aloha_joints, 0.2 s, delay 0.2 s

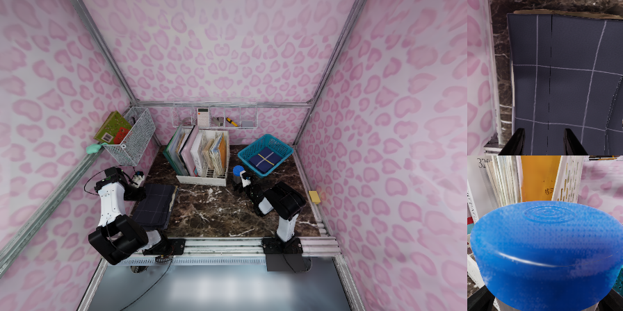R joints 32 104 20 82 1 0, 350 -84 127, 85 53 -5, 53 -85 0, 92. L joints 37 73 64 -67 4 37, 212 445 153, 23 8 -97, 0 -100 -8, 37. Camera -120 -58 884, 64 0 -76, -1 -100 -1
[0.644, 1.276, 1.119, -1.168, 0.077, 0.642, 0.40, 0.567, 1.823, 0.355, 1.430, 0.012, -0.005, 0.99]

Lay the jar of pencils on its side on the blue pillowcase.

[0.644, 1.276, 1.119, -1.168, 0.077, 0.642, 0.40, 0.567, 1.831, 0.358, 1.432, 0.006, -0.005, 1.00]
